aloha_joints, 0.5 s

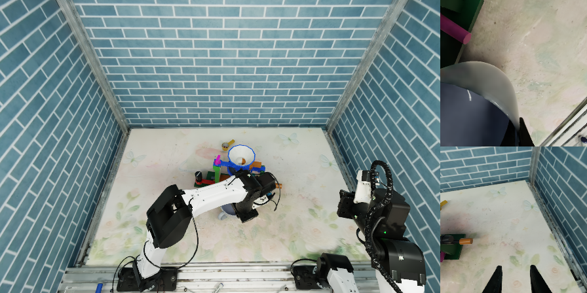R joints -8 28 54 -57 3 2, 186 -341 291, 83 -17 -52, -20 -98 0, 30. L joints -60 115 95 -68 -2 6, 201 -29 100, 5 -1 -100, -91 -41 -4, 5. Camera -126 62 903, 64 -1 -77, -1 -100 1
[-1.047, 2.008, 1.650, -1.181, -0.040, 0.105, 0.06, -0.139, 0.493, 0.944, -0.999, 0.058, 0.028, 0.31]

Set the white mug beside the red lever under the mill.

[-1.045, 2.055, 1.604, -1.115, -0.042, 0.107, 0.00, -0.139, 0.493, 0.944, -0.999, 0.058, 0.028, 0.31]
